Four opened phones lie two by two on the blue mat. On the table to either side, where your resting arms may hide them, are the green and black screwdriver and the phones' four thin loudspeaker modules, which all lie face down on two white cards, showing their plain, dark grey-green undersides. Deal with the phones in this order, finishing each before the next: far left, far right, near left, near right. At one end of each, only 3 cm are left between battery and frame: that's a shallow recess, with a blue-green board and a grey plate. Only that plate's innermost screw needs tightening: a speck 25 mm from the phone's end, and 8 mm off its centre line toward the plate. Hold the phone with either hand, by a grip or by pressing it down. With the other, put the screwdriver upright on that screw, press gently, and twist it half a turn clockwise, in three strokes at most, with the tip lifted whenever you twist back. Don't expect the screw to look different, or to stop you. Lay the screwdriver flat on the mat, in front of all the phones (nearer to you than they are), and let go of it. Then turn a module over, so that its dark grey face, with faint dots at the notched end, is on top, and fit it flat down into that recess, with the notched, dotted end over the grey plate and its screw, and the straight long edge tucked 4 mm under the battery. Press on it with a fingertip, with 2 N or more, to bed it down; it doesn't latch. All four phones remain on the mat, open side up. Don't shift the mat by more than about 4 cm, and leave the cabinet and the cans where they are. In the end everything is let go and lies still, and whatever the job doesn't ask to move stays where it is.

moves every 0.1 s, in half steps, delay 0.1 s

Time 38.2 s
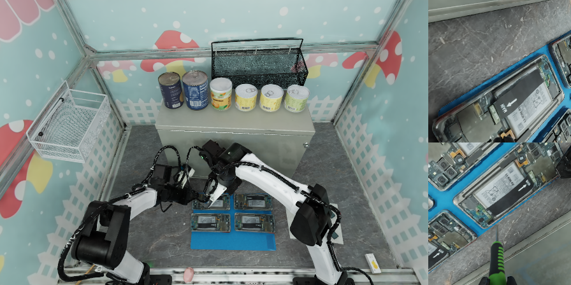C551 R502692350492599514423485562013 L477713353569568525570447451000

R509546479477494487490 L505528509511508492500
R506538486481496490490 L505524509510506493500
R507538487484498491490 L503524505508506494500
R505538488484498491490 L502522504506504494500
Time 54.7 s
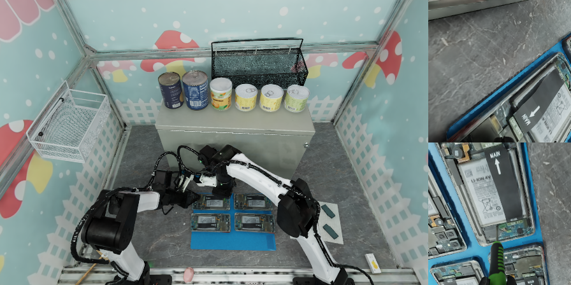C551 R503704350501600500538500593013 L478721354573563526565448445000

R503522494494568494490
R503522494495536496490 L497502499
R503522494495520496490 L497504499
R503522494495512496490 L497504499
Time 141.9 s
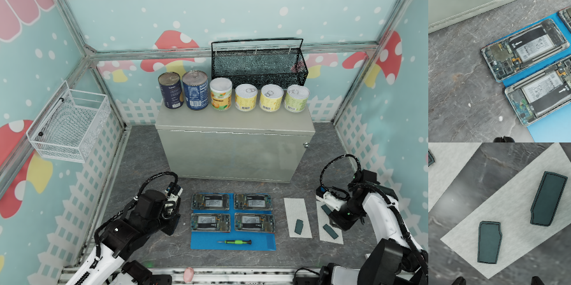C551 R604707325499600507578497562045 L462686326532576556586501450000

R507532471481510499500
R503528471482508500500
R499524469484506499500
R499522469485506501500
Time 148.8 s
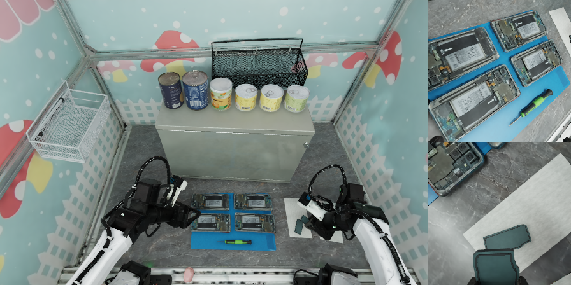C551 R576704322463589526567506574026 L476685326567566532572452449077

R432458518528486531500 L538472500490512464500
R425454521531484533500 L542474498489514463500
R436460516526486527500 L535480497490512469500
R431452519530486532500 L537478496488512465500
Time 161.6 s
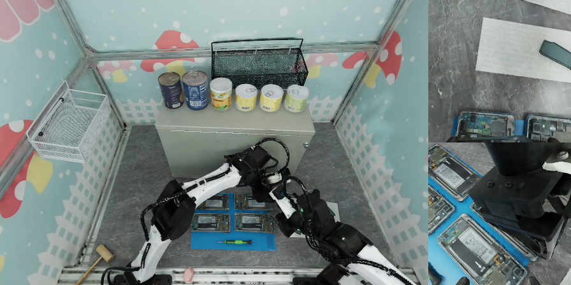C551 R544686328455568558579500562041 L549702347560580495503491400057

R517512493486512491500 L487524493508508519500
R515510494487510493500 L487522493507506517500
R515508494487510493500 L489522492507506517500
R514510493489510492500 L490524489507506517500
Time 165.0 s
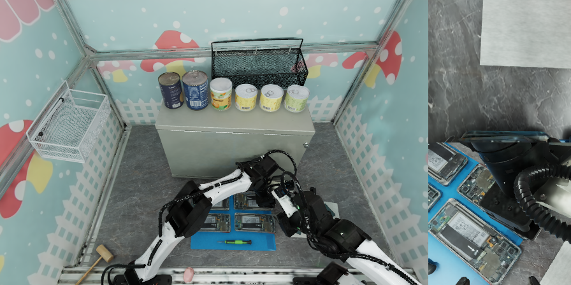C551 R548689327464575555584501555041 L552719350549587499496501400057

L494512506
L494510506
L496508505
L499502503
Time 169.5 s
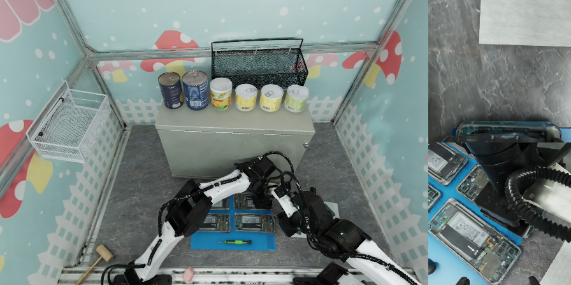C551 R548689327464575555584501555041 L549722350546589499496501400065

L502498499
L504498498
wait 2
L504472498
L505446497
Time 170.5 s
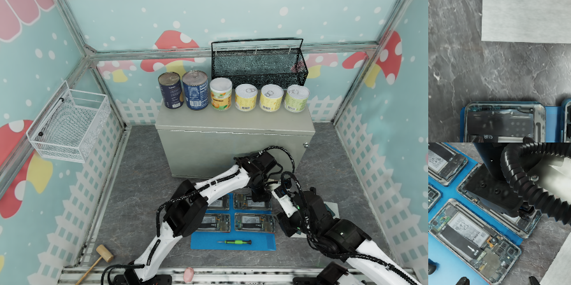C551 R548689327464575555584501555041 L545713350542591498496500400020

L456478498502500512486
L474496493501500511500
L483500493500500509500
L486500494502500508500
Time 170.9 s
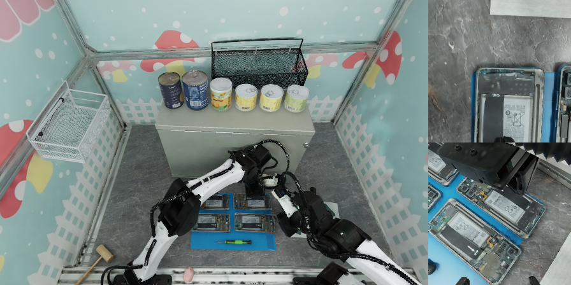C551 R548689327464575555584501555041 L540708351538592499496500400000

L486498496501500506500
L489498497503500505500
L491498496
L494496497
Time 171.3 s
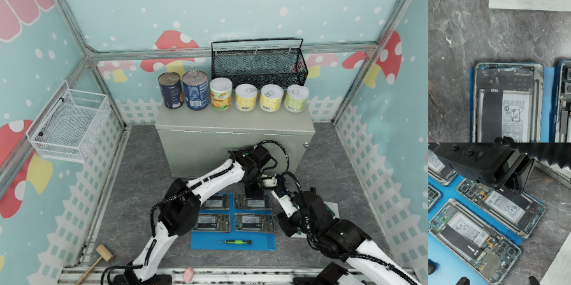C551 R548689327464575555584501555041 L538709351537593499497500400000

L495496496
L498498496
hold
L499504498
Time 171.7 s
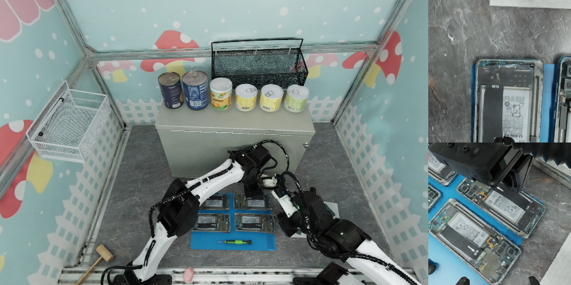C551 R548689327464575555584501555041 L538708351536593500497501400000

hold
hold
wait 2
L529512498505500502500
L555524498511500503500
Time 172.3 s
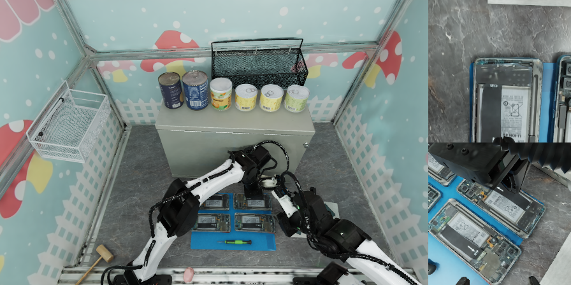C551 R548689327464575555584501555041 L538708351535594500496501400000

L576534498516498505500
L571550501513496507500
L547572507506494508500
L529576516502492508500
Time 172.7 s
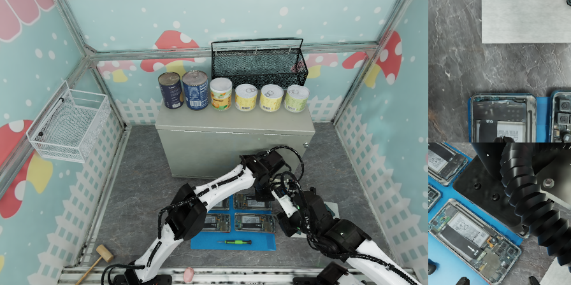C551 R548689327464575555584501555041 L548708348535593506492509401000

L522566520502490504500
L518556522501492502500
L513550520500492500500
L509550518500494500500
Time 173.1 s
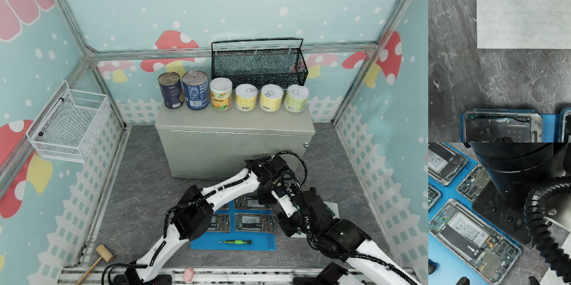C551 R548689327464575555584501555041 L550714348533594507494509401000

L506552515499494503500
L500556513498494505500
L492558511497494504500
L488560511497494499500
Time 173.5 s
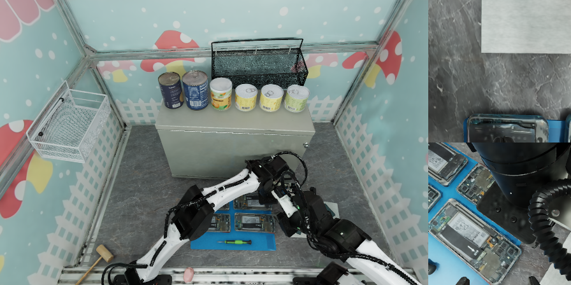C551 R548689327464575555584501555041 L551715349534594508494511401000

L488554511
L501524515500496496500
L509504520503496492500
L508504519502496495500
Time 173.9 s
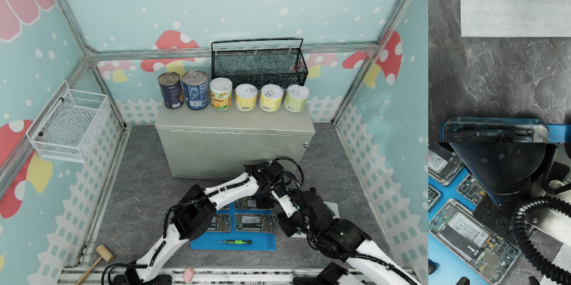C551 R548689327464575555584501555041 L549722348531595506494509401000

L506506515502496495500
L505506513
L504506512
L501506506
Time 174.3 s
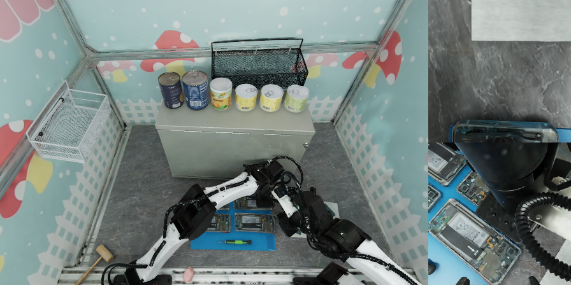C551 R548689327464575555584501555041 L549722350533594508495510401000

L501506502
L501508497
L500508496
L500508496
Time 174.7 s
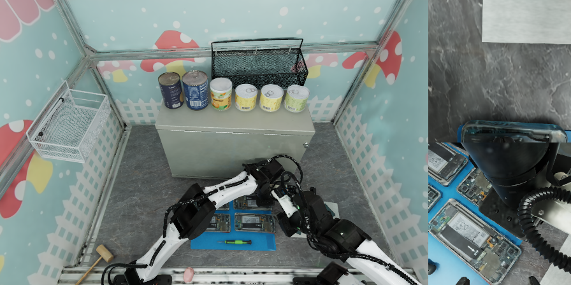C551 R548689327464575555584501555040 L549722351534594509496511401000

L500508496
L500508496
L500508496
L498508496
L499506498
L499506498
L499506498
L499506498
L499506498
L497506499
L498504501
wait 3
L499508498498500501500
L496514497497500504500
L495520496
L494524494496500505500
L495524496496500505500
L494524497496500505500
L494524497496500505500
L495524496496500505500
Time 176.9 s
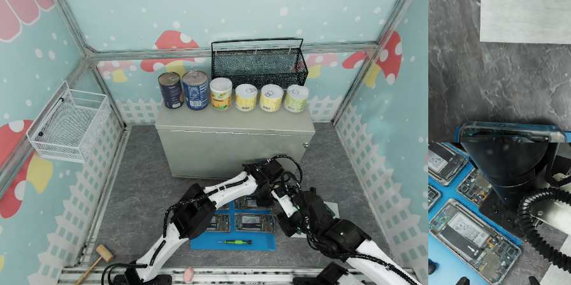C551 R548689327464575555584501555040 L549722350534594508496510401000

L494524494497500506500
L494524494497500506500
L494524497497500506500
L492524497497500506500
L492524497497500506500
L494524497
L482496496
L470468495
L463450495
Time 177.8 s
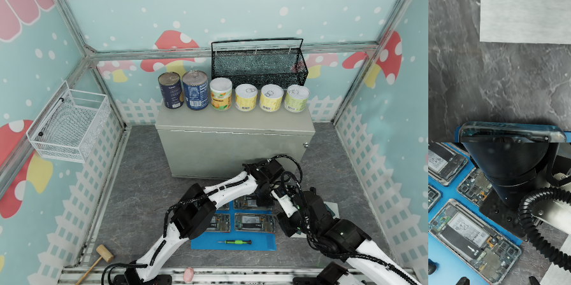C551 R548689327464575555584501555040 L549722350534594508496509401000

R488504486496490493500 L442434488499492503500
R474508473493482486500 L424416484502484499500
R473510471492480484500 L433410488503484494500
R480514466491480482500 L439408496510476485540
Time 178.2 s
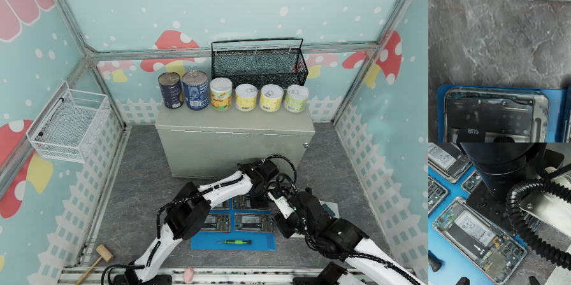C551 R544689325462577552580499560040 L540720347530595504499504400000

R486518465489482479500 L441416500513470482540
R485516463489480479500 L438426494514470484524
R483516464489480479500 L443422503517466480500
R485518463489480479500 L441422508520464478500
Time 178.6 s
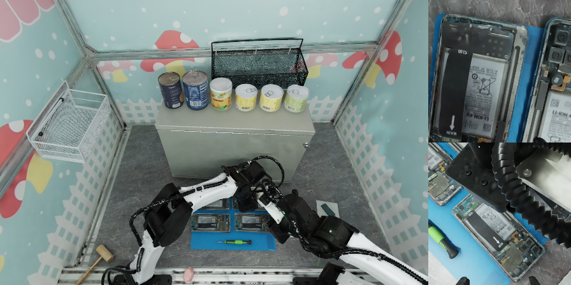C551 R539690321463582544573496569040 L529714342531595507511503401039

R487520462489480479500 L438428506518464479500
R487518462490480476500 L434430508520464478500
R487518462490478476500 L434430508520464478500
R489518463490480476500 L435436505519464481500
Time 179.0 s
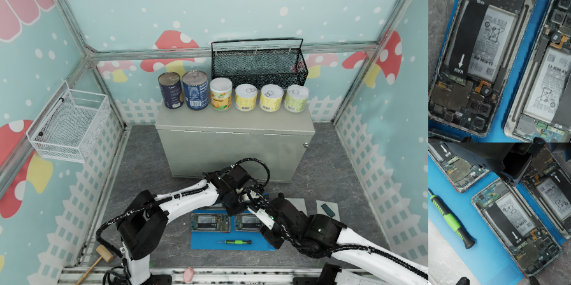C551 R534692315465586536564494577040 L517709338535593515527505404039

R490520464490480476500 L435434505519464481500
R489520467489478474500 L432436504519462481500
R489520470489478474500 L429440503517464482500
R488522477487478475500 L427442503517462482500
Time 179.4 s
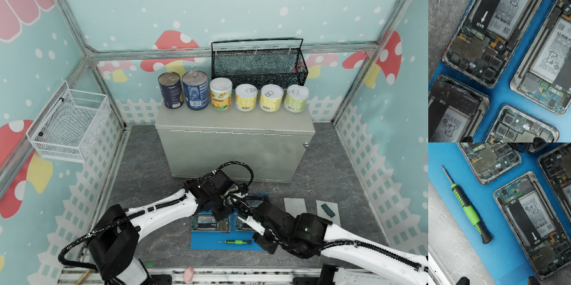C551 R528694311469591529554492584040 L505704335537590523543506410039

R486526482487476475500 L424444502516462483500
R486528487487476475500 L425448499517464484500
R484528486485474476500 L422448498515464485500
R481528485485472476500 L418452494513464486500
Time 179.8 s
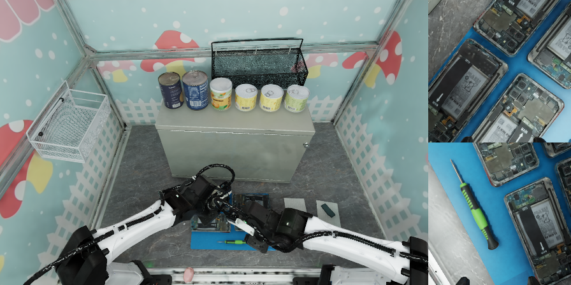C551 R523697311476594523544490589040 L493699333539586533557506418039

R482528487483472477500 L417458492511464487500
R482530487483472477500 L414462487511464490500
R484530486482472475500 L412464483511464490500
R487528484482472475500 L412466483509464491500
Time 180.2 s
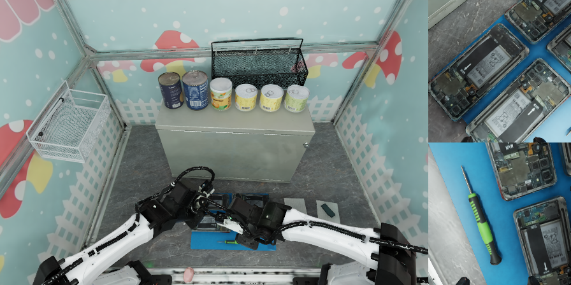C551 R517700313481597517533490594040 L482693330539582542570504429039

R491530482482472475500 L415470484507466492500
R499528480483474477500 L422474485506470494500
R505526479483478477500 L431480485505474497500
R511524478483480480500 L442484485505478497500
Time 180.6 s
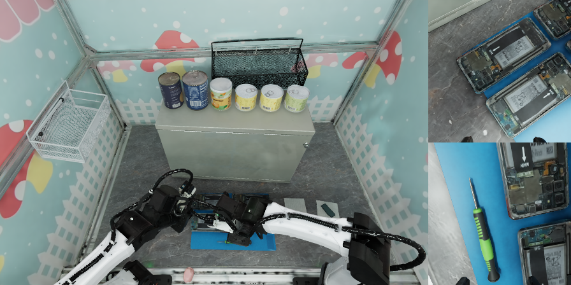C551 R511703314487598512522491597040 L470689327536578550581501441039

R513522477483484482500 L451488489505482497500
R519518476484488483500 L465492494504486500500
R521520475486488482500 L478492498504492500500
R524524476485486481500 L490492498504496500500
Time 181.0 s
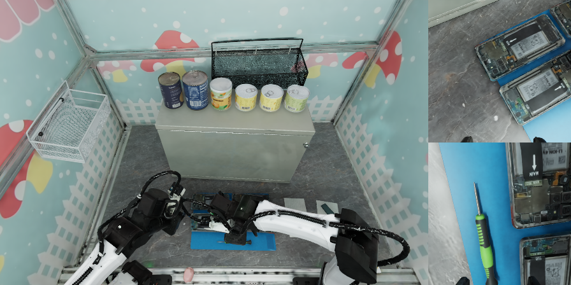C551 R509705314490599509515492599040 L464688326533578553585500448039

R522528477485484481500 L492492502504496500500
R524530476483484480500 L492490502506496499500
R524528476483486482500 L493490504506496499500
R524526476483486482500 L493490504506496499500
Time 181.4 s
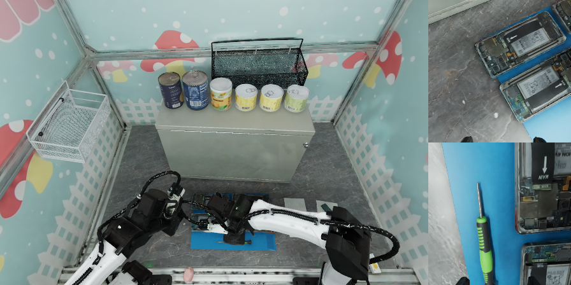C551 R509708314493600507509494599040 L463688325533578553585499448039

R525522478486488482500 L495494503
R525516478487492484500 L496498505
R526510477486494487500 L497498504
R526508477486496487500
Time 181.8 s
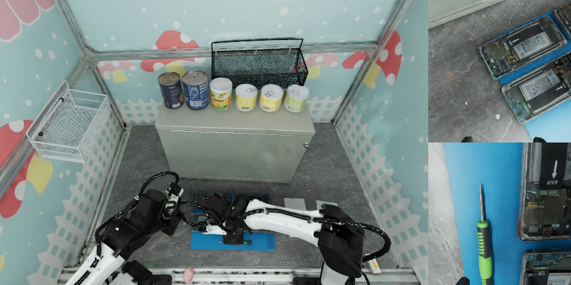C551 R508710314495600506505495600040 L463687325532577555586500449039

R526508477486496487500
R526508477488496486500
R525508480489498488500
R519506485491498491500
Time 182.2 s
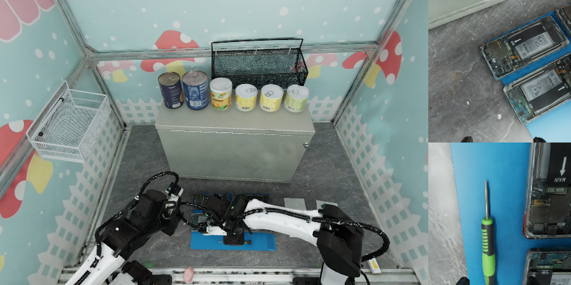C551 R509711313498600503504497600040 L463687325532577555586501450039

R512504489494500494500
R506502494
R504502498
hold
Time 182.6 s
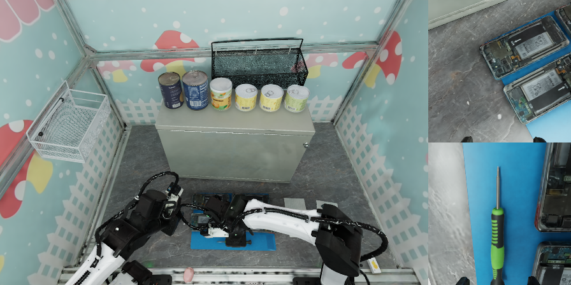C551 R511711311501600500503500600040 L463687325532577555586501450039

hold
hold
R488520502
R477536503
R470548502
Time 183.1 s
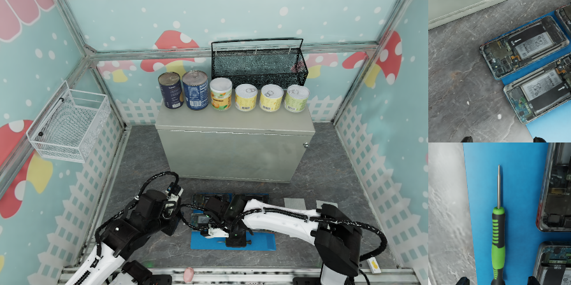C551 R511713311502600499503501600040 L463687325532577555586501450039

R472536503
R476528506504502507500
R480524506504504507500
R484528504503504505500
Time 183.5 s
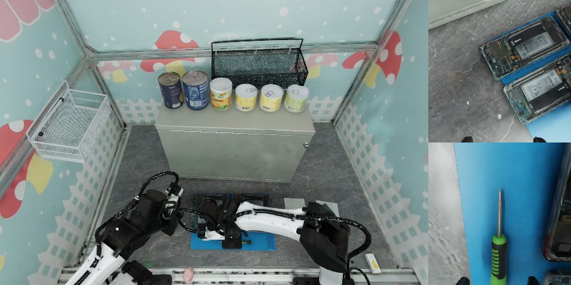C551 R508718311502600499503501600040 L463687325532577555586501450039

R491532500
R496528497
R498528496
R501528497
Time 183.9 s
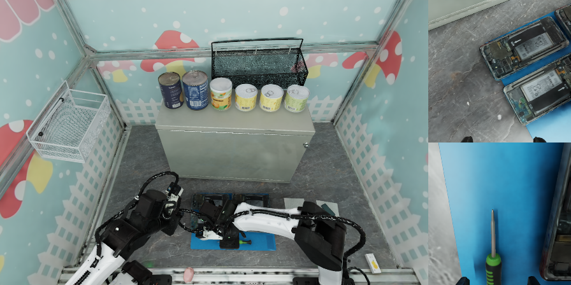C551 R507721312501600500503500600040 L463687326532577555586501450039

R503530496
R504526495
R503518496
R503514496
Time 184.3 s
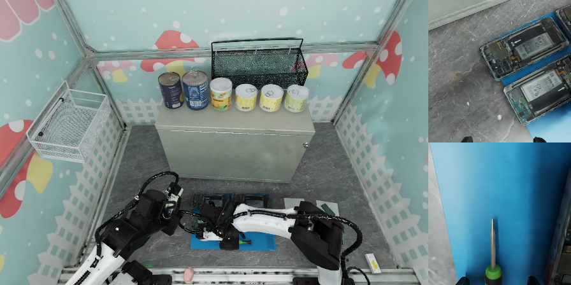C551 R507723312501600500504500600040 L463687326532577555586501450039

R503512496
R504512495
R504512495
R504510495
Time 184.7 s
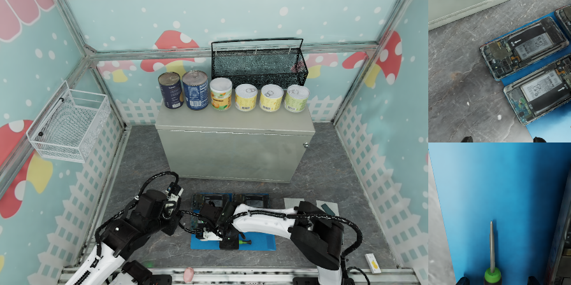C551 R506724312501600500504500600040 L463687326532577555586501450039

R503506496
hold
hold
R502504499500498500460
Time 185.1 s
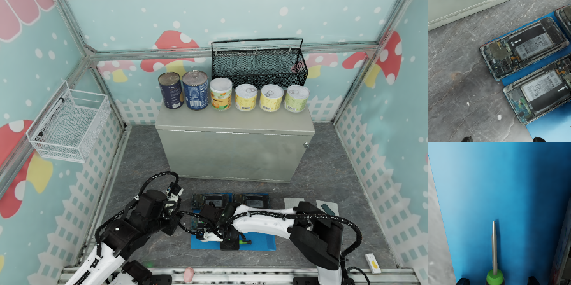C551 R507725312501600500504500600040 L463687326532577555586501450039

R502502499500498500460
R502502499500498500481
R504502498500500500491
R504502498500500500491
